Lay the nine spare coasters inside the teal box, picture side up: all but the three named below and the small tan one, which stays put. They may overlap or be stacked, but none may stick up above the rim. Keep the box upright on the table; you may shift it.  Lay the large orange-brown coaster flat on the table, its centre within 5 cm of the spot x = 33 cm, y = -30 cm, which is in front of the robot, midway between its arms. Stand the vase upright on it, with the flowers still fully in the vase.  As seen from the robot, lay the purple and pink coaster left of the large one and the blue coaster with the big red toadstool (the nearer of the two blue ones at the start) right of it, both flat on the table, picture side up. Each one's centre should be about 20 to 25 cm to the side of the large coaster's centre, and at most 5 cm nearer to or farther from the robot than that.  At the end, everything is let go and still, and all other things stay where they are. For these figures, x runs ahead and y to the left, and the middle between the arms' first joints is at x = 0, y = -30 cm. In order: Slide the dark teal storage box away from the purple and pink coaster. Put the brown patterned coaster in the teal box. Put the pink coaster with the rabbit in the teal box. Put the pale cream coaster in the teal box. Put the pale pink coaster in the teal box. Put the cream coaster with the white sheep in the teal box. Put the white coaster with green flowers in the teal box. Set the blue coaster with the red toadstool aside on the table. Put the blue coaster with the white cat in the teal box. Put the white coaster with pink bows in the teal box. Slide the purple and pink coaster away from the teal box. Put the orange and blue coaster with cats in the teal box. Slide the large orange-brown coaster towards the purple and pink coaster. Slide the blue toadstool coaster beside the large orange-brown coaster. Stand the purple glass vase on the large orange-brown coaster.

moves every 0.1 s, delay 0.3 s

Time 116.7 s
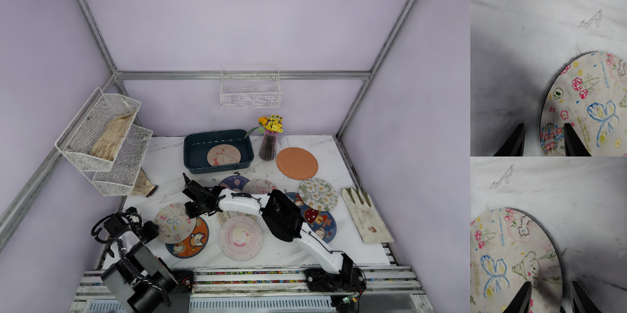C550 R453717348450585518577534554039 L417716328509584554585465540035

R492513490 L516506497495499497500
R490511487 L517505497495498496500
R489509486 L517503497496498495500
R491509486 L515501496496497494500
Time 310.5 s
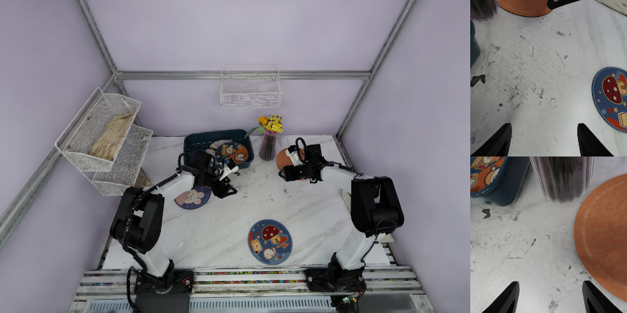C550 R561700389458577547588524540064 L501691361572568514537480409062

R514507522501491502500 L514520462503516506500
R514507523501490502500 L514520460504517507500
R509506520501491502500 L510520465502514506500
R512508521501491502506 L512521462503515506507
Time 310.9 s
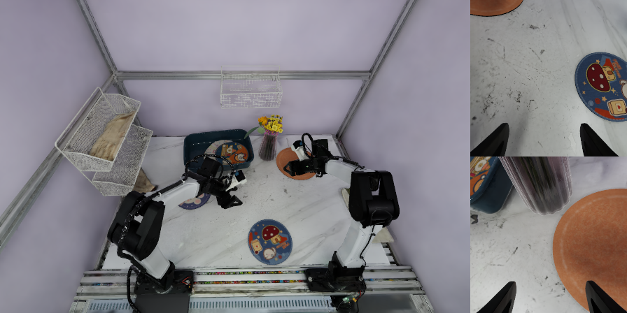C550 R568700396456576548587522544070 L507693352571570507521488403068

R514509522500491502506 L512521461504516507507
R510509519500492502500 L509520467503513507500
R513510521500492502500 L513520464504516507500
R514511521500491503500 L512521463505516507500
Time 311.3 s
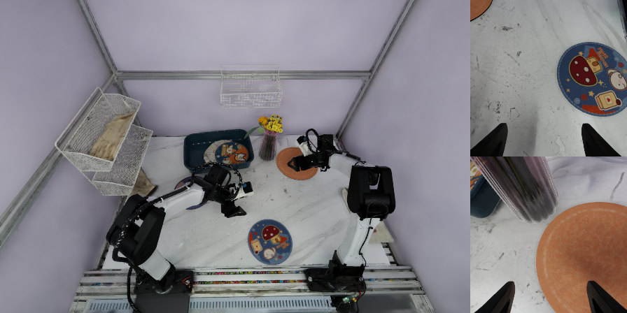C550 R574700405453574548584521550076 L512695341569573501504497400074

R509510519500492503500 L508521468503513507500
R513512520500492503506 L510522464503515507506
R513513520499492503506 L511522464505516507507
R509511519499492503500 L508522469504513507500
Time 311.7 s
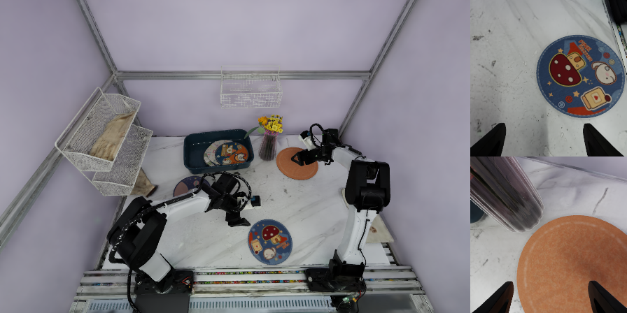C550 R581699414452572550583518553076 L518698330565576494487504401074

R511513520499492503500 L509524464504515507500
R512514520498492504500 L509526464505515508500
R509514517499492504500 L507525469503513508500
R510517515498493504506 L507527467503514508506
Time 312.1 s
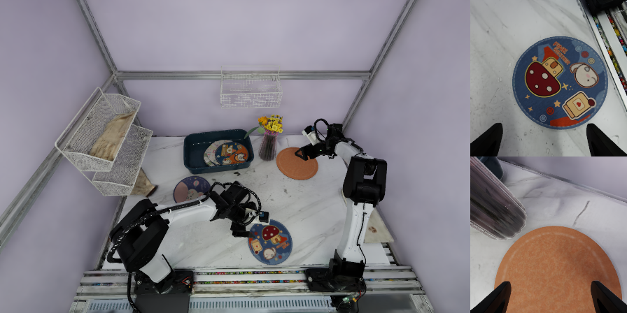C550 R586699420451571550581517556081 L522699323562578491473510404081

R508518512497493504506 L506529470503512509506
R507516516498493504500 L506530471503512509500
R503517507497493504500 L504526478501509508500
R500523501495494504500 L502523485501506507500
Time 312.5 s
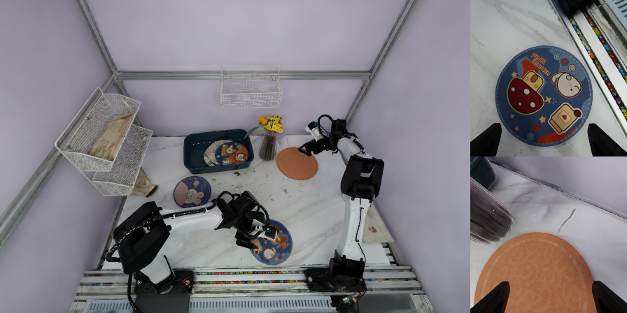C550 R592699429449570550579515560086 L527701313557581488458517411086

R498527498495494505500 L501520489501505506500
R498528501496495505500 L502519489500505506500
R499529500496496505500 L503518488500505506500
R499525499496496504500 L502517490499503505500
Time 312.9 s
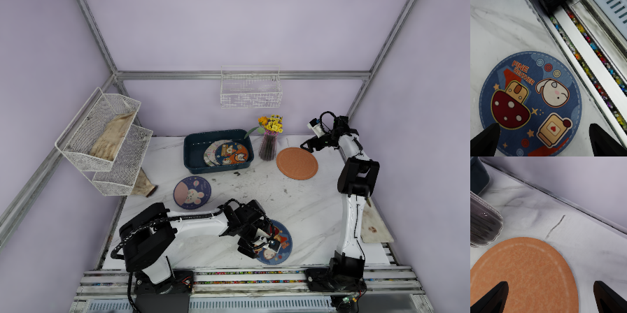C550 R595699434448569550577514562086 L529704307553584487450519416086

R498523498497496504500 L499516492498502505500
R496522498498497504500 L498516494498501505500
R495524496497497504500 L498516494497501505500
R496527496497497504500 L498516494497501505500
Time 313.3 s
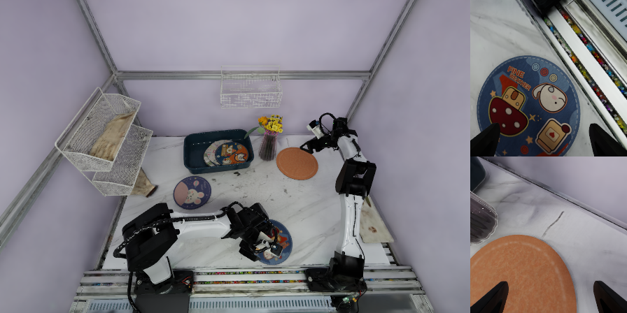C550 R596703435447569548576515563086 L530705306552584487446520418086

R496522497498497504500 L498516494497501505500
R496522497498497504500 L497514494497500504500
R496521497498497504500 L498507496
R496519497498497504500 L499503498
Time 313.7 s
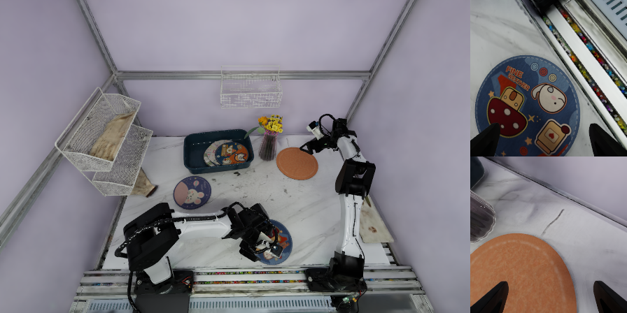C550 R596705435446570548576515563086 L530706305551585486446519418086

R496519497498497504500 L499502499
R496519497498497504500 L499502499
R496519497498498503500 L499502499
R497515497498498502500 L499501499
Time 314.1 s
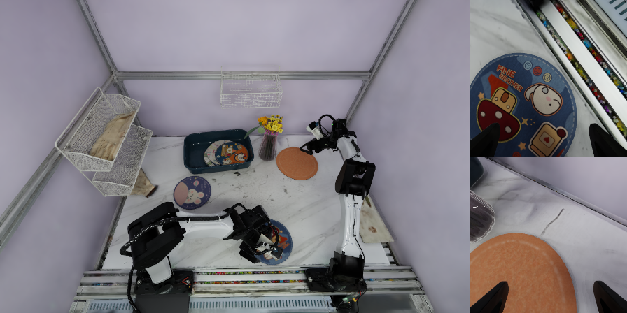C550 R596705435446569548576515563086 L530708304549586485445517418086

R498507498
hold
R500495501
R501494502
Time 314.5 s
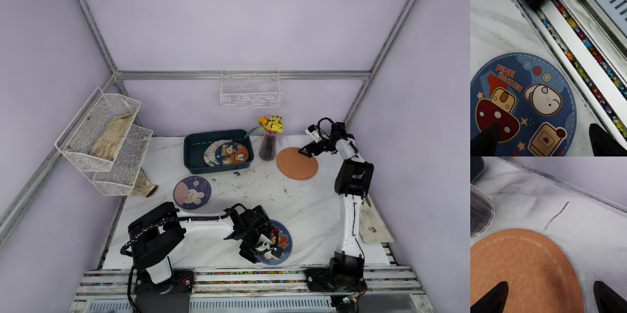C550 R595711434443569545574519564086 L530708304549586485445517418086

R501494502
R501495501
hold
hold
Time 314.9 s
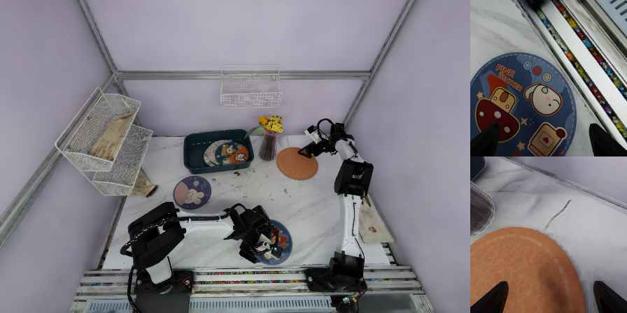C550 R595710434443568545573519565086 L530708304549586485445516418086

hold
hold
hold
hold
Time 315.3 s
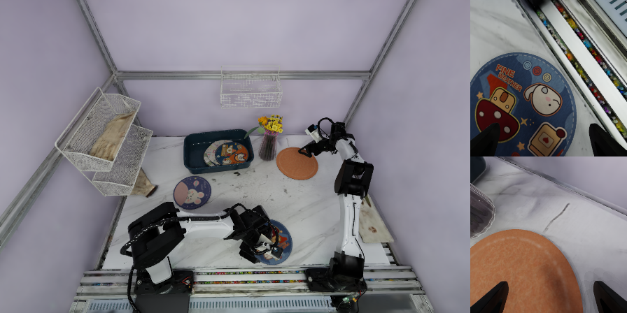C550 R595710434443568545574518565086 L530708304549586485445516418086

R500505500
R499509500
R499515501
R498520501
R498520502
R498521501
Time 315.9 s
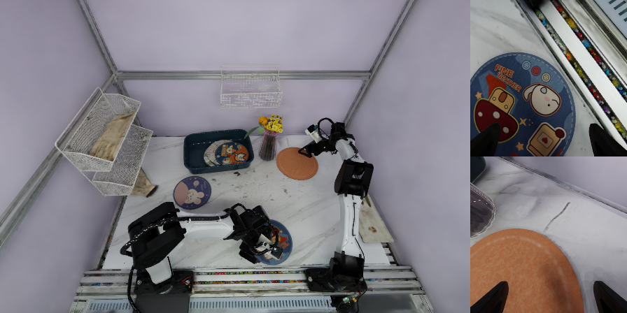C550 R595711433443569545573519565086 L530709304549586484445516418086

R498520501
R498518501
R497514501
R497512499
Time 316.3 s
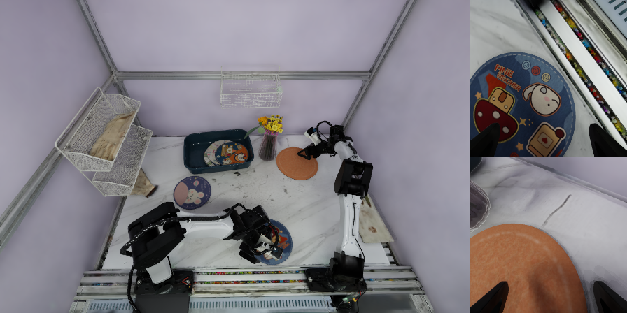C550 R595715433443569545573519565086 L530709304549586484445516418086

R493512493
R491511487497500500500
R486511478495501499500
R480510471494501500500
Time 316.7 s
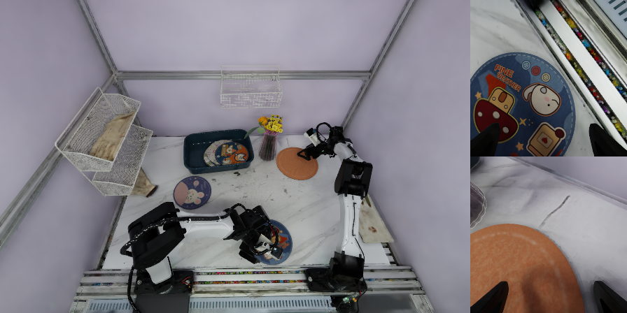C550 R595716435442566547573516567086 L530709304549586484445516418086

R474510465493502500500
R471510465493502500500
R470510466494502499500
R470510466494502499500
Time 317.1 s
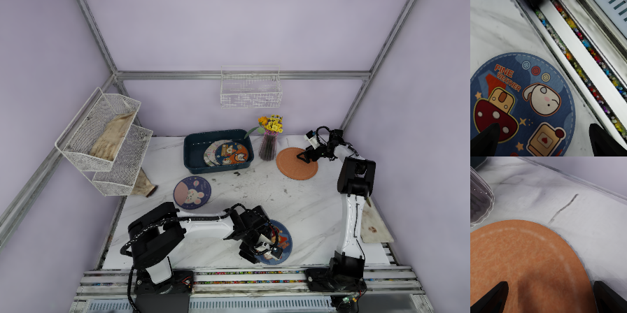C550 R592716430442565548572514568087 L530709304549586484445516418086

R471510465493503499500
R470509465493503500500
R471509464493503500500
R472509464493503500500
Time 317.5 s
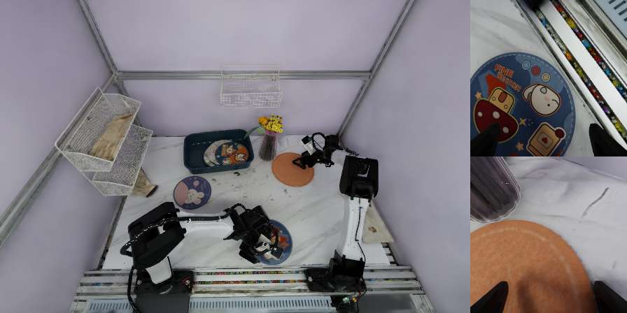C550 R584716420441565548572514568087 L530709304549586484445516418086

R473509463493503499500
R473509463493503499500
R473509463493503499500
R474509463494504499500
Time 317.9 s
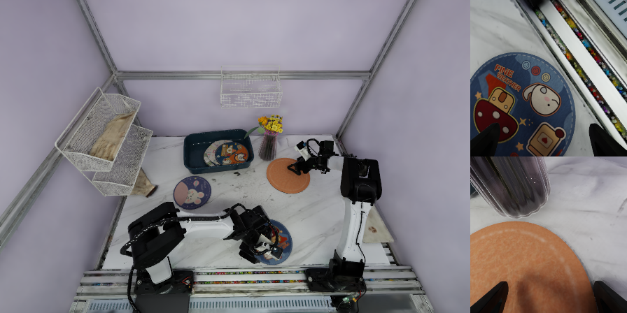C550 R576716410441565548572514568087 L530709304549586484445516418086

R476509465494504499500
R479509468494504499500
R487507478493504500500
R495506486493504500500
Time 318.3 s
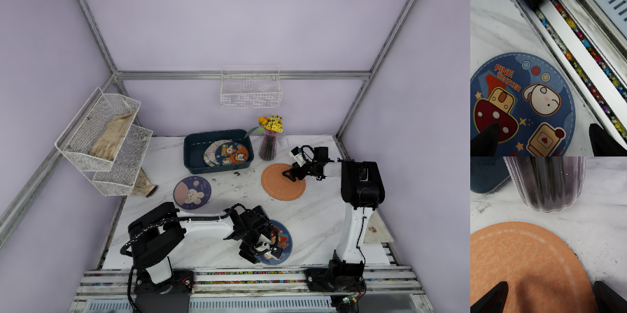C550 R568716401441565548571514569087 L530709304549586484445516418086

R501502493493504500500
R504497496493503499500
R506487496493504499500
R506477497493505498500
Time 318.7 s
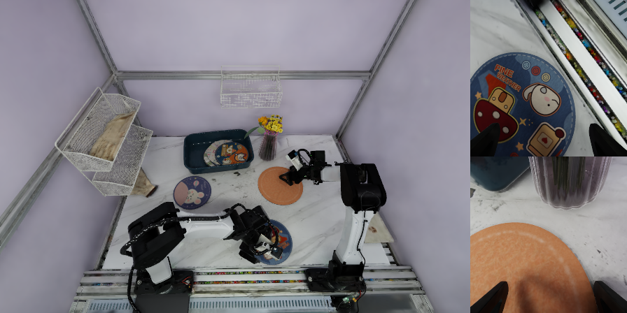C550 R565716398441566547572515568087 L530709304549586484445516418086

R509473492492510496500
R513469490491515494500
R516470488490519492500
R518475485489522491500
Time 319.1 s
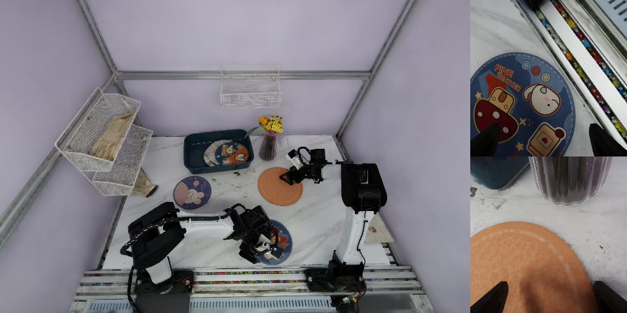C550 R565715397442569543572519566087 L530709304549586484445516418086

R518482482487524491500
R517486480486523491500
R513490484489519492500
R512498487492515493500
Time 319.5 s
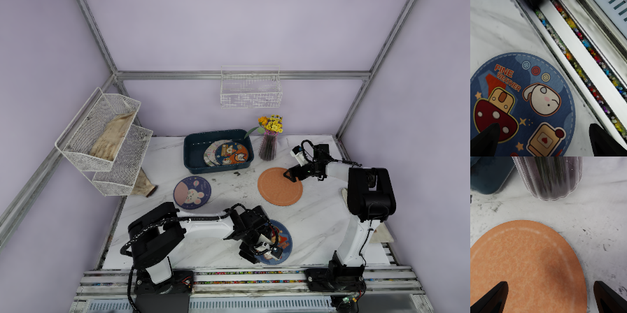C550 R570707393455578544584521550087 L530709304549586484445516418086

R509501491495512494500
R508502494497510495500
R506500495499508496500
R504500496500506497500
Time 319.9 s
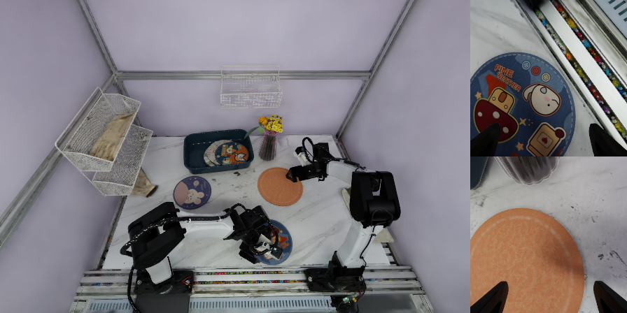C550 R573707389466585540591521535087 L530709304549586484445516418086

R502501498501504497500
R501502500502503497500
R501503501503503498500
R501502502503503498500
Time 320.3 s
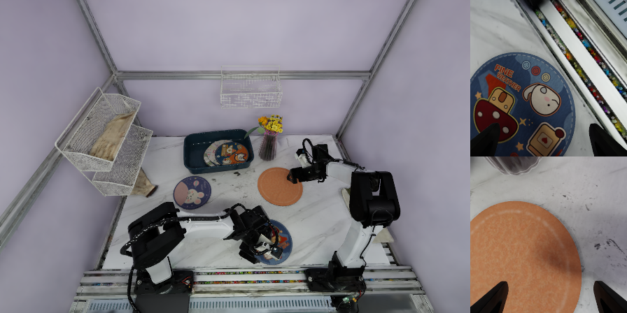C550 R575709387469587539593520530087 L530709304549586484445516418086

R501501503503502498500
R501498504503502498500
R501498504503502498500
R501499503503502498500
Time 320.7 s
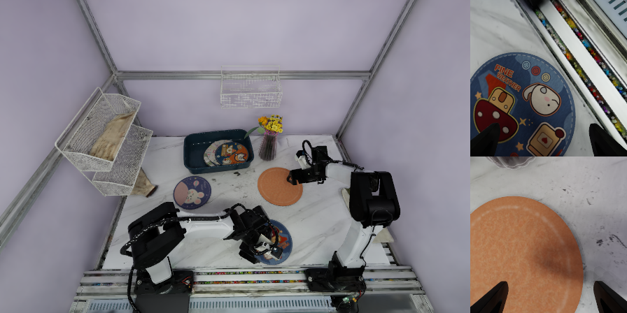C550 R575711386469587538593520530087 L530709304549586484445516418086

R501499503503502498500
R500499502502502498500
R500497502
R500496502
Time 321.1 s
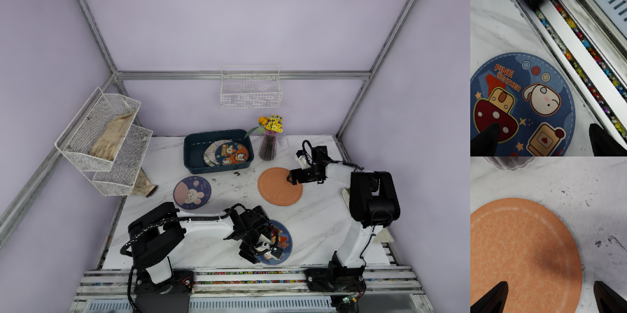C550 R575711387470587539594519529087 L530709304549586484445516418086

R501496501
R500496501
R500497500
R500497500
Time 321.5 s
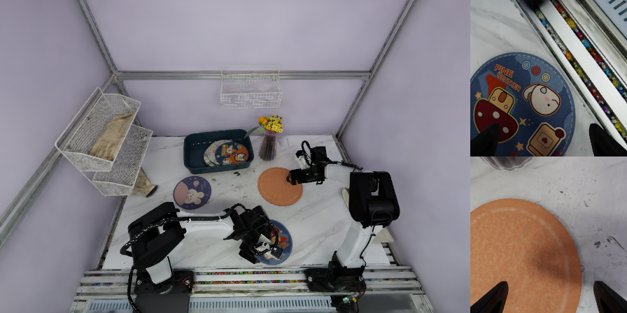C550 R575711387472587540594517528087 L530709304549586484445516418086

R500497500
R499501502501498500500
R499505504501497500500
R499512507500495500500
R498519509500493500500
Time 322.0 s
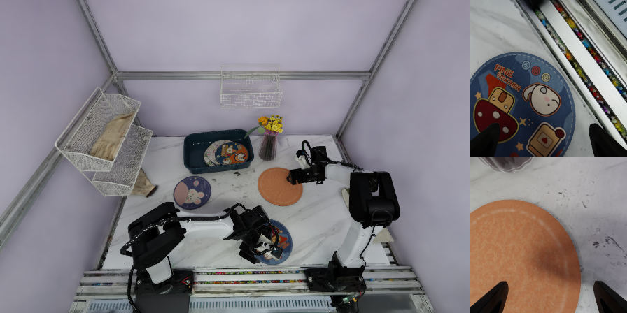C550 R575711387472587541594517528087 L530709304549586484445516418086

R498523507499494501500
R497523506499495501500
R497518506500496501500
R497517505500496501500
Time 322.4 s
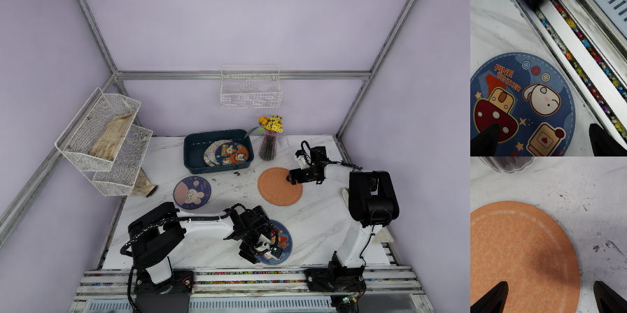C550 R575713388472587541594516530087 L530709304549586484445516418086

R498520503499497501500
R498522500498497501500
R498520499498497501500
R498518498498498501500
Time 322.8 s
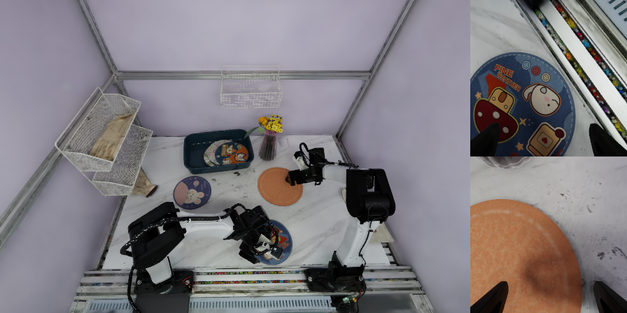C550 R574715390471586542593516532087 L530709304549586484445516418086

R498517496497498501500
R497516494496498501500
R491516491496498501500
R485516489495498501500
